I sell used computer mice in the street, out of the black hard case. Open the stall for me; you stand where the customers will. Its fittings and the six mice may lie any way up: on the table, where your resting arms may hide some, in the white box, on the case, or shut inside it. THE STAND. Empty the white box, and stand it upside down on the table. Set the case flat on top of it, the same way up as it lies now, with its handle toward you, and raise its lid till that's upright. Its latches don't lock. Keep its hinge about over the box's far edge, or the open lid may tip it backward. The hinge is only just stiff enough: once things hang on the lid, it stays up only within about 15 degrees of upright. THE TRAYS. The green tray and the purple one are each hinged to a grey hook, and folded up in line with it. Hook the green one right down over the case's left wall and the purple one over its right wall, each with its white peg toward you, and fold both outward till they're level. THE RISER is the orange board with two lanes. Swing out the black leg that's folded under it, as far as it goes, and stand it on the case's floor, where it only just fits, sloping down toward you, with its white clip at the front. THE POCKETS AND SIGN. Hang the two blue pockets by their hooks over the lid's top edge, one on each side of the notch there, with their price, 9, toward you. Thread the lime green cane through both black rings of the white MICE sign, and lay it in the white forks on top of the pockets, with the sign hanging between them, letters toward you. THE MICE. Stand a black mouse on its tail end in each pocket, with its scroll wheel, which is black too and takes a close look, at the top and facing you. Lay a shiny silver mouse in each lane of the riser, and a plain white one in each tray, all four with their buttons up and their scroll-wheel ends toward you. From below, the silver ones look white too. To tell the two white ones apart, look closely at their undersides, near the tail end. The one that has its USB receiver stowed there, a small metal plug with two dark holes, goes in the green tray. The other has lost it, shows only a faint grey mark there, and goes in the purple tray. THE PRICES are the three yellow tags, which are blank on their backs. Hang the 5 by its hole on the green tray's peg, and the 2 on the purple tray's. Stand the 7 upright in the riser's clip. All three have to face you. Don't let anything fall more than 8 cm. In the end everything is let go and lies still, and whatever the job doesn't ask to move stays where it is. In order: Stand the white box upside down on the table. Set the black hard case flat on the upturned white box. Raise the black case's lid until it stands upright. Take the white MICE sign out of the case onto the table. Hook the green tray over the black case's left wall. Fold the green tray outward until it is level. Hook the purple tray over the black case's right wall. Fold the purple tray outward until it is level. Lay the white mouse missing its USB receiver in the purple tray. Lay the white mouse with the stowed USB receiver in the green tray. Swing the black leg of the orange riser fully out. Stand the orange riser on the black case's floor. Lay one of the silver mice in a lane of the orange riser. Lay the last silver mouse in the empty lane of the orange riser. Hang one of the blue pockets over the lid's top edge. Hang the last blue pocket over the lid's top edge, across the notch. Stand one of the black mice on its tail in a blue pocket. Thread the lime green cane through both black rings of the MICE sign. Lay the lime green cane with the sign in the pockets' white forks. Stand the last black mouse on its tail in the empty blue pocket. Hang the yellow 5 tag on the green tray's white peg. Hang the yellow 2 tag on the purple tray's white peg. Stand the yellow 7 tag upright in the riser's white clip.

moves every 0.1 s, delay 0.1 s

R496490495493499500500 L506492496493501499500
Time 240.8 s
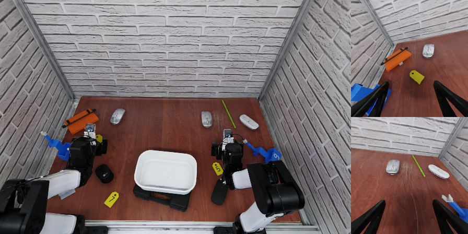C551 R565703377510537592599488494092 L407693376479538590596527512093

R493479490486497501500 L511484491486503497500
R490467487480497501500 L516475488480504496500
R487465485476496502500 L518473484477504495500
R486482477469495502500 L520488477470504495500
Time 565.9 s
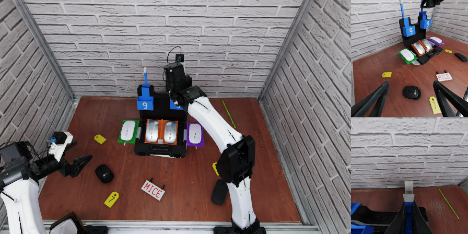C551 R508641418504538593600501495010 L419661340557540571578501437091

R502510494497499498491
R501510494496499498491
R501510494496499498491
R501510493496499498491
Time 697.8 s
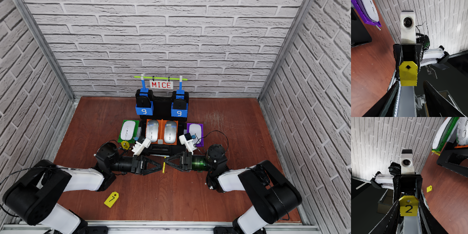C551 R493676336400499509502595531035 L488674330600501493499406467051

R498505508504517495500 L463504496505500507500
R499506511505520494500 L465507495507498511500
R501510512505523491500 L465506497510495514500
R504512512506524489500 L465505499512494515500
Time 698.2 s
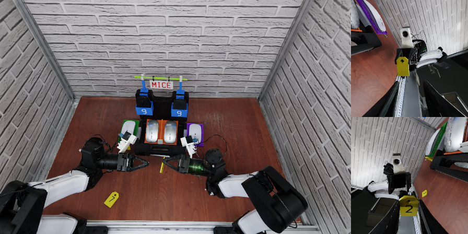C551 R492678337403503523511593534035 L476671332600507499506410457051

R508513513506525488500 L466508499511493516540
R510515513506525486500 L465513497509493517540
R513517512506524485500 L465513496509492517523
R515517511506524484500 L465509496511492517500
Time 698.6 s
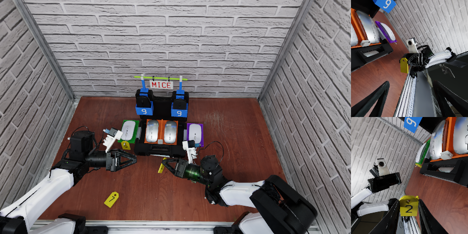C551 R492682339411511543529589536035 L465668334597520512523420444090

R519517510506524483500 L465506496512492516500
R520517508506523482500 L465503497513493516500
R523516508506522481500 L465502498513493516500
R525517507506522480500 L466501498514493515500
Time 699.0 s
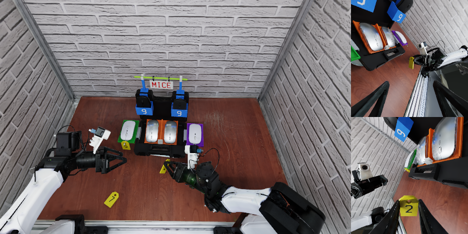C551 R496687340423521561549581534035 L454668336591531526541434437091

R527516506505521479500 L466499497514493515500
R528516505505520479500 L467498497515493515500
R530514505505520478500 L467496499515493515500
R531513504506519478500 L468496499515493515500
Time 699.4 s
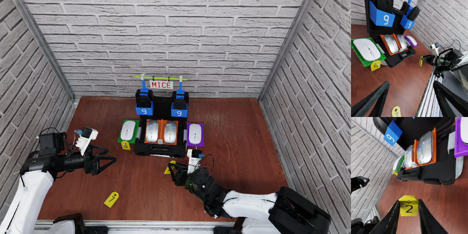C551 R501691340440530574568568528035 L442666338582539542557453432091

R531511504506518477500 L468495500515493514500
R532507505506518477500 L468494500515494514500
R533505506505517477500 L468494501515494514500
R532501508506517478500 L469493501516494514500
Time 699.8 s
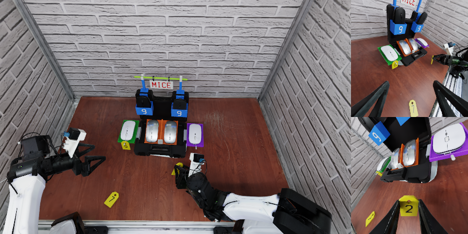C551 R509696340459537584585549520035 L431664339571542557570474433091

R530496511506516478500 L470493501516494514500
R528493513507515478500 L470491502516493514500
R528492519506515477500 L480494501511496510500
R528493522505514477500 L491496500507499506500
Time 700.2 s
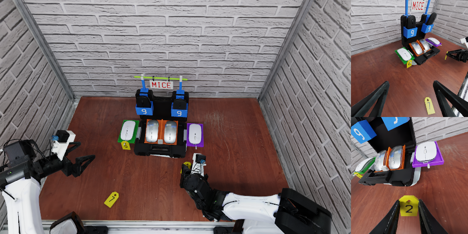C551 R517697343479539590595529510035 L420662341558542570578495438091

R521493518504510483500 L498498499503502502500
R517492519504508487500
R511492519503506490500
R508490521503506493500 L501498499
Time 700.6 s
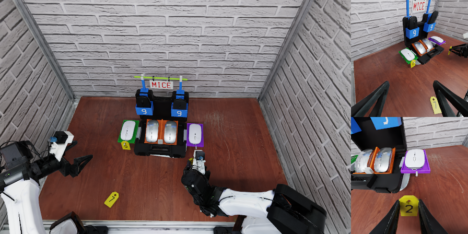C551 R524697348494539592599510502035 L419662341556541572578502438091

R504487520504504496500 L502498498
R503486517504503498500 L502498498
R502487515504503498500 L502499499
R500488514503503499500
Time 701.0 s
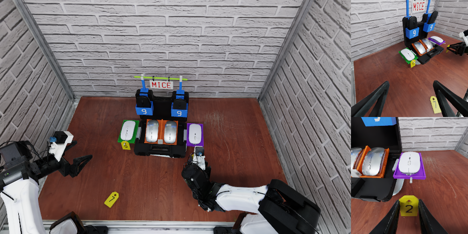C551 R527697352501538593600503498035 L419662341557541571578502437091

R499488514503502499500
R501488514503503499500
R501489512503502500500
R499489509503502501500
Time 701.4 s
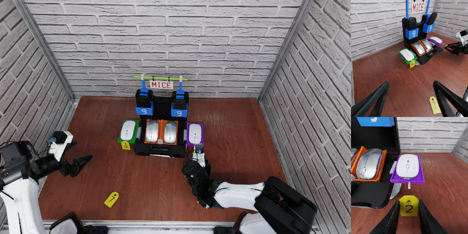C551 R528697355503537593600499497035 L419661341557541571578501437091

R497489507503501502500
R496490506502501502500
R497490506502501502500
R497491505502501503500
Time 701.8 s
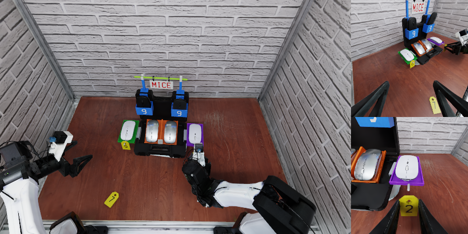C551 R528696356504536593600498497035 L419661341557540571578501437091

R498493504
R500496502
R500497501
hold
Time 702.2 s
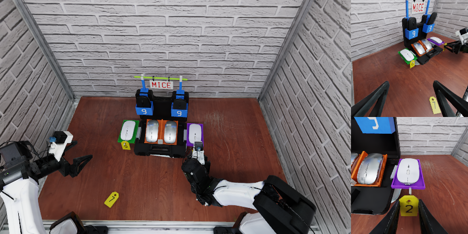C551 R527695357504535594600500496035 L419661341557540571578501437091

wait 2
R501499503
R501499506
R501499505
R498500503
R497501501
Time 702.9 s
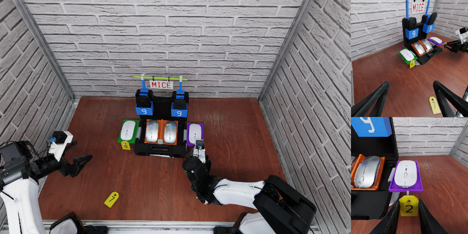C551 R528694359505535594600500494035 L419661341557540571578500437091

R497502501
R497502500
R497502500
R497502500
R498502500
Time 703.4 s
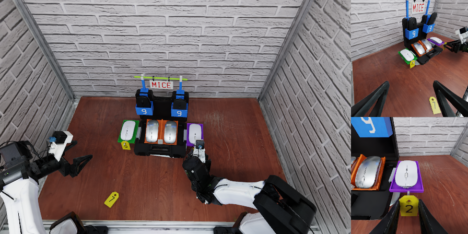C551 R528694359504535594600501495035 L419661341557540571578501437091

hold
hold
hold
hold
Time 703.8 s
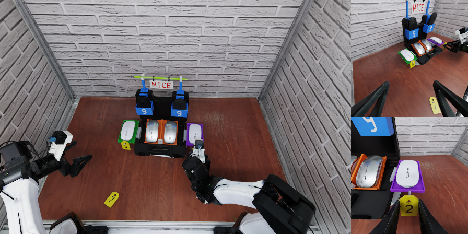C551 R527694359504535594600501496035 L419661341557540571578501437091

R501502502
R501503504
R501504506
R501503508
R500501509
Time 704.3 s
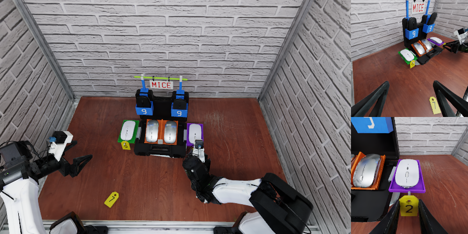C551 R528695360504535593600500496035 L419661341557540571578501437091

R500501509
R500500506
R500499503
hold
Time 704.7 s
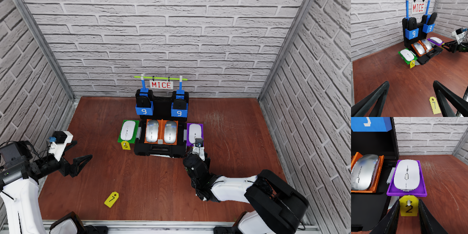C551 R528696362504535593600500496035 L419661341557540571578501437091

hold
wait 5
R500499501500500500514
R500500500500500500513
R500500500500500500509
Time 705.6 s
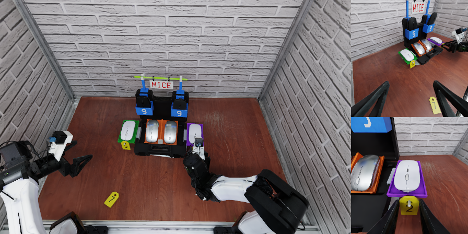C551 R528696362504535594600500496043 L419661341557540571578501437091

hold
hold
hold
R500498492 L501508496494499505460
